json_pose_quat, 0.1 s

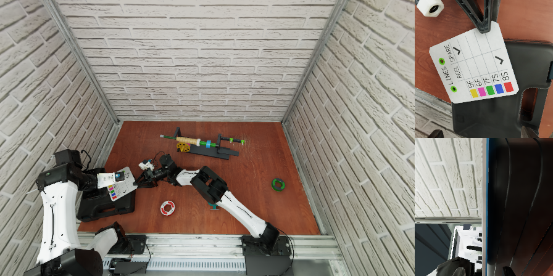R 246 288 69, -50 87 0, 0 0 -100, 31. L 186 360 204, 34 -4 -94, -91 -25 -33, 61. Camera -112 -58 881, 63 0 -78, 1 -100 0
{"right": {"position": [0.246, 0.288, 0.069], "rotation": [0.683, -0.683, -0.183, 0.181], "gripper": 0.031}, "left": {"position": [0.186, 0.360, 0.204], "rotation": [0.093, -0.775, 0.607, -0.149], "gripper": 0.061}}

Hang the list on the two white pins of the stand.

{"right": {"position": [0.243, 0.292, 0.068], "rotation": [0.684, -0.682, -0.187, 0.179], "gripper": 0.030}, "left": {"rotation": [0.094, -0.776, 0.606, -0.148], "gripper": 0.060}}
